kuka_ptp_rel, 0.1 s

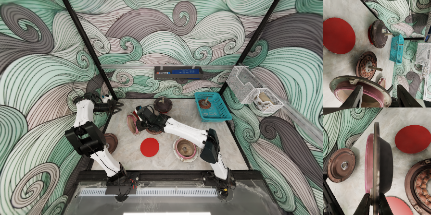R joints 60 125 118 -37 0 28, 291 216 211, 36 63 -69, 61 -72 -34, 11. L joints 28 111 105 -76 60 0, 407 358 255, 47 -73 -50, 13 -51 85, 53. Camera -55 60 795, 65 0 -76, 0 -100 0

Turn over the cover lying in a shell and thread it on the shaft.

R: PTP_REL {A1 0.02, A2 -0.19, A3 -0.31, A4 0.32, A5 0.11, A6 -9.97}
R: GRIP(0.0)
L: PTP_REL {A1 -0.95, A2 1.29, A3 2.33, A4 -0.20, A5 -0.48, A6 2.67}
L: GRIP(53.5)
